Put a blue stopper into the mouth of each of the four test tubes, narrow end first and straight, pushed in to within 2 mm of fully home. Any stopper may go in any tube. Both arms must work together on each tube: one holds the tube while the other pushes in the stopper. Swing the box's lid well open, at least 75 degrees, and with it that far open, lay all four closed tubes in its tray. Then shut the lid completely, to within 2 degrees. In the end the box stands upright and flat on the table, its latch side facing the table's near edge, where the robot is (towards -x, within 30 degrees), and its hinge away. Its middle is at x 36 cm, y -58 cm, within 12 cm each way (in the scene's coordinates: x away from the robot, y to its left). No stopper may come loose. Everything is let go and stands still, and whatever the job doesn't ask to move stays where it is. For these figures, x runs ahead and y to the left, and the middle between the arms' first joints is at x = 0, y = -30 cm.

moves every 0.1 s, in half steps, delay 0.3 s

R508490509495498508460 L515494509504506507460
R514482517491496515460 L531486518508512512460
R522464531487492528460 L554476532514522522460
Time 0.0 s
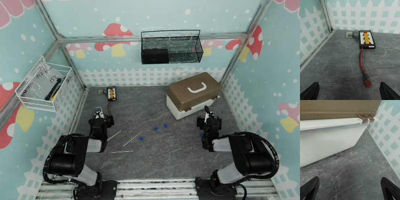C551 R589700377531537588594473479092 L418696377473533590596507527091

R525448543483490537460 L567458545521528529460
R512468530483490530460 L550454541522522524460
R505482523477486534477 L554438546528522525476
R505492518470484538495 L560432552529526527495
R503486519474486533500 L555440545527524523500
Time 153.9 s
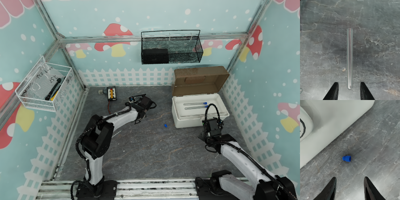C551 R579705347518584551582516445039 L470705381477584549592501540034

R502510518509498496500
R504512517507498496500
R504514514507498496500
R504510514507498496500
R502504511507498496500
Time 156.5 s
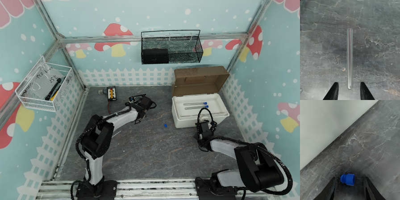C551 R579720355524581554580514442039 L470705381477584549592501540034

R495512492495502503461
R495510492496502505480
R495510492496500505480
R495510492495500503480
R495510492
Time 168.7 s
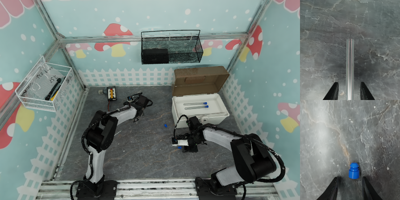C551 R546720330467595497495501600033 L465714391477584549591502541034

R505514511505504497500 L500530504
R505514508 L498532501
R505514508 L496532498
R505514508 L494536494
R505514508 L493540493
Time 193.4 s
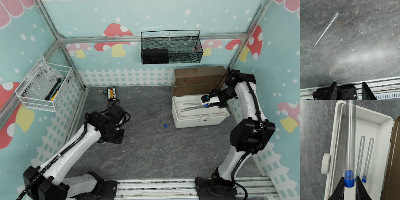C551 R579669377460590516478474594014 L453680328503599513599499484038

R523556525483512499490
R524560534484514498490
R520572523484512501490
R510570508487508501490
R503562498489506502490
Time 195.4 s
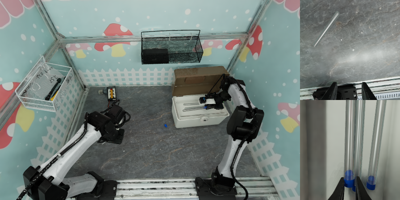C551 R587693388465593513486481597014 L453680328503599513599499484038

R493512485491502504490
R496506491495502503490
R496504493
R496504493
R498500497
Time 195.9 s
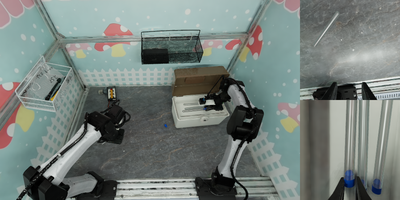C551 R586695386464593510487484598014 L453680328503599513599499484038

hold
hold
hold
R500498500500500500514
R500498500500500500512
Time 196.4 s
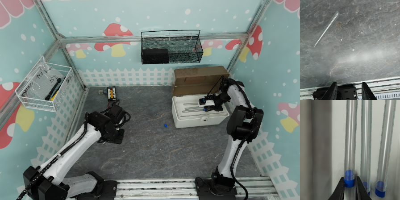C551 R586695386463592509487486598014 L453680328503599513599499484038

R500500500500500500510
hold
hold
hold
hold
hold
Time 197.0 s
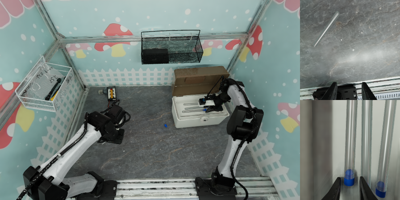C551 R586695385463592508487486598025 L453680328503599513599499484038

R501474502
R501448502
R499416498502508503500
R496398491503514505500
R492418469502528511500
R488430460504540514500
R486436456510546515500
R489438472517550515500
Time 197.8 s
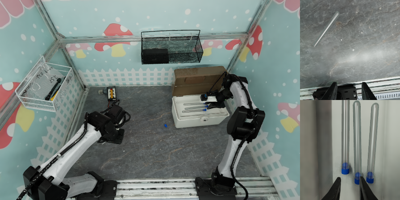C551 R586685384461591511496487599025 L453680328503599513599499484038

R492444484519552514500
R492450488519554514500
R494450490521554515500
R494450490521554515500
R495446492523554514500
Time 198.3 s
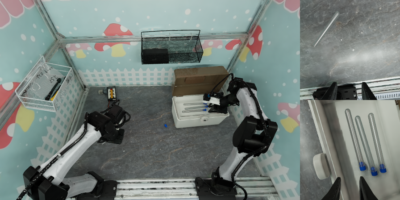C551 R583678373458588524527487595025 L453680328503599513599499484038

R496446493523554514500
R497446492521554515500
R497446492521554515500
R499448491521556515500
R498448489521556515500
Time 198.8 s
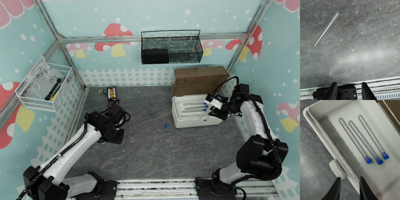C551 R581673366461583540555487582025 L453680328503599513599499484038

R502448489520556513521
R503448491519556511521
R502450489519556511511
R504452488519558511500
R506450487519558511500
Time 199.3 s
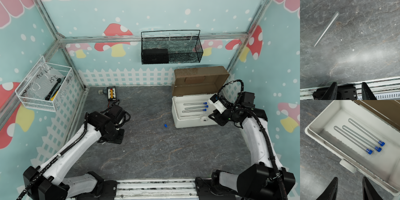C551 R579667359469577556580490559045 L453680328503599513599499484038

R509448487521560510500
R509448487521560510500
R512448485520562513500
R515456497520548509500
R520464509517534504500
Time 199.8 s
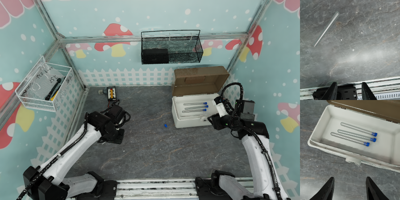C551 R577663351481573566595496531045 L453680328503599513599499484038

R520474516513522499500
R515476516514514496500
R511474517514508496500
R508474516516506495500
R505474516515504497500
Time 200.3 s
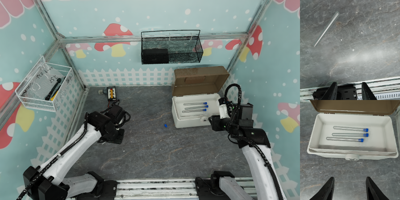C551 R578660349491571570599500513045 L453680328503599513599499484038

R503476512513502499500
R503482508509500499500
R500490504
R501496502
hold
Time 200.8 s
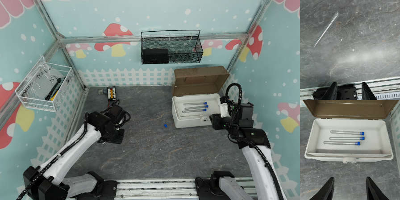C551 R578658351493567574599498511045 L453680328503599513599499484038

hold
hold
R491510487496492493495 L491510508498508501495
R484520472492486488495 L485520517496516500495
R474538452487476480500 L475536528494530502500
R468558435478470474500 L476550532491542504500
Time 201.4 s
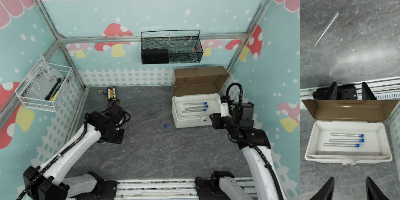C551 R578657351493567574599498511044 L453680328503599513599499484037

R466570425473466470500 L474562533488552503500
R468574421471466466500 L474566533486556504500
R483560440475476473500 L484550522491546501500
R484560439474476471500 L484548522491548501500
R485562436475474469500 L482550524490550499500
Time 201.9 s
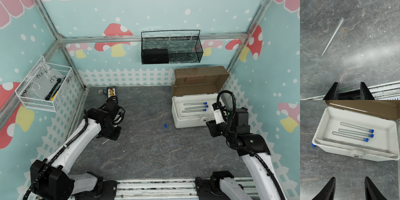C551 R571663342488572568594486531041 L446687336501600508595502468034

R485556443477478475500 L485544517490540499500
R487558439477478472500 L482550521488544500500
R486560438476476470500 L482550524490548499500
R490552447478480474500 L485544517490538499500
R489554450477482472500 L484544522490542499500
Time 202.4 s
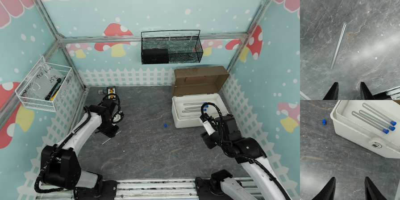C551 R565671332488580559585477548041 L441695342500600503584502447034

R487556454478482469500 L482544528493546500500
R471568452476472466500 L483564525493540500500
R470576457473472462500 L489578519494532499500
R469572470478472462500 L498558508498522497500
R465568479479470464500 L501538497498514497500
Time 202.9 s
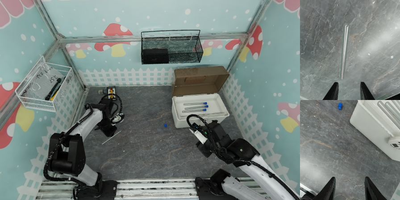C551 R557680323488587548567471569041 L436705347498600496570498429034

R458564494481468467500 L502518492498508497500
R451562505482466469500 L504512488496506498500
R446556520483460470500 L504512483494504499500
R442548528484456472500 L504512481493504497500
R438534544485454476500 L504512481493502497500
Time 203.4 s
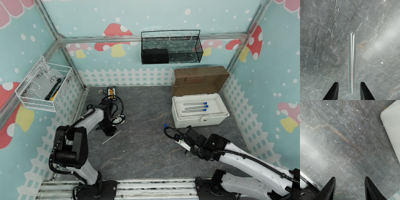C551 R547695320502595531541471586041 L436710351498600499564500423034

R437528554483452478500 L504508488
R448522564483452478500 L505502492
R460520571480454477500 L505500497
R479512552483462480500 L502500496
R486508552482464479500
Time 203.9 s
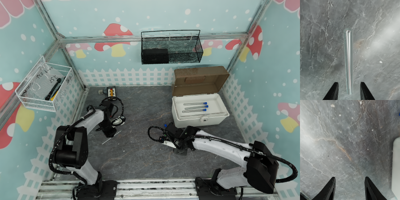C551 R535703330509596525515474595041 L436712349499600496563498423034

R491508553480462477500
R495508555479466475500
R501510557477466475500
R504508554474464471500
R506508558474464471500
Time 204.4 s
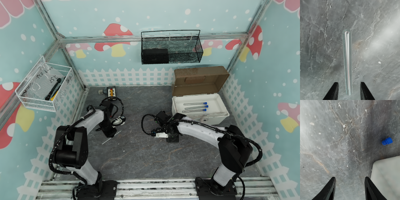C551 R527704346513597523494478597041 L436712349500600496563497423034

R510510556473464470500
R516510547473466470500
R518510536473470470500
R521508522474474471500
R527510502477480475500
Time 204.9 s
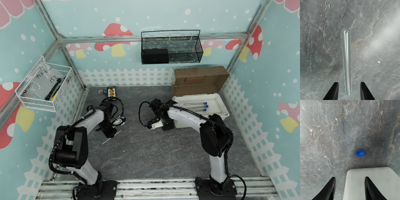C551 R522704365518596520473486595041 L436712348500600496563497423034

R528520484479486478500
R526528478480490480500
R520534480484494482500
R517534482485494484500
R515532483486496485500
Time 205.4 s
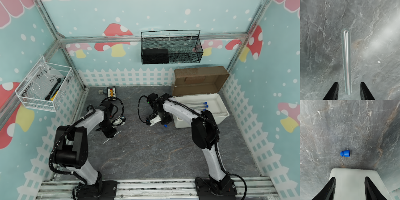C551 R521705370522596518463491593041 L436712348500600496563497423034

R515530486487496487500
R511530488487496487500
R510530489488496489500
R511522488488496489500
R513516487491498489500
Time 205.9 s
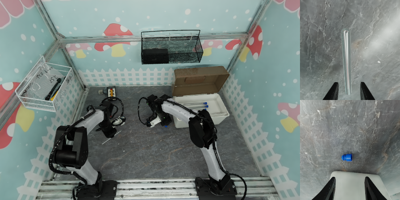C551 R522708370524596516462494592041 L436712348500600496563497423034

R515512486491498489500
R515512486491498489500
R515512486489498490500
R515512483489498490500
R515512483489498490500
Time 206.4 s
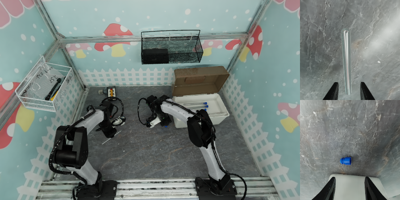C551 R521710370525596516462494592041 L436712348500600496563497423034

R514508484490498492500
R510504489493498493500
R506500494
hold
hold
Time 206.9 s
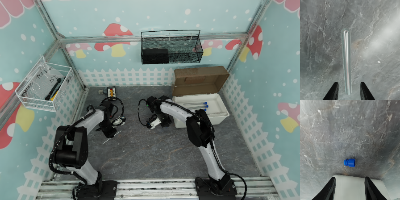C551 R523712369528595512461500592041 L436712348500600496563497423034

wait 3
R500518504501504502500
R502538506501506502500
R502550506501506502500
R502558503501506502500
R501550502501506502500
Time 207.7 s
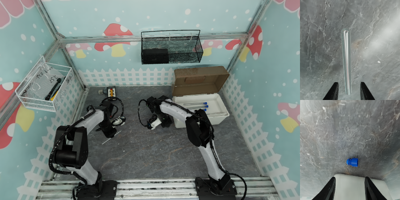C551 R523712368529595512460501592041 L436712348500600496563497423034

R499540506502506503500
R499532506502506503500
R499532503502506503500
R500528500
R502522499
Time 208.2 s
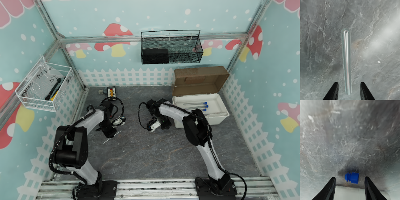C551 R523719369529595511460501592041 L436712348500600496563497423034

R502516499501504502460
R502514499501504502460
R504514495500504500480
R505514497500504500480
R505514497498504501480
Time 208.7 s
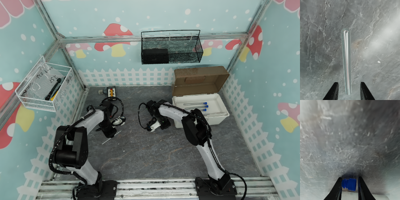C551 R523721369529595512461500592021 L436712348500600496563497423034

R502514496
R502514496
R502514496
R502512496
R505500497
R505488497
R503464493498506501490
R502442492498508501490
R500442478498524501490
R495448470502536503490
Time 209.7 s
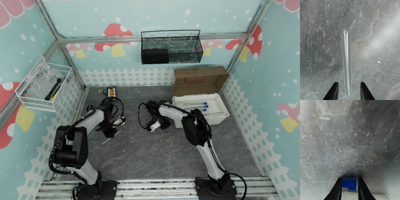C551 R523721369529595512462500592021 L436712348500600496563497423034

R494462457502548503490
R492466450502554503490
R488468444502558503490
R488468441502558503490
R497470436502560503490
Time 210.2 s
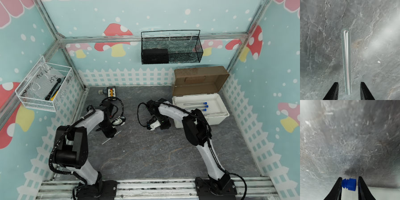C551 R524718365533594505481501598021 L436712348500600496563497423034

R506468432502560503490
R516462428503562505490
R518458429504560507490
R518458432507560507490
R514464436508560509490
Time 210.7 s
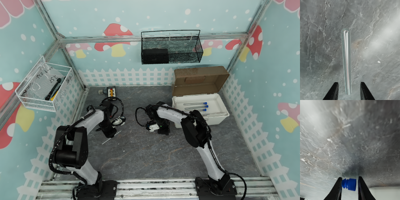C551 R525719353534594493516501599021 L436712348500600496563497423034

R505470452508560509490
R497472462508560509490
R488476477508560509490
R486478483508562509490
R485476488508562509490
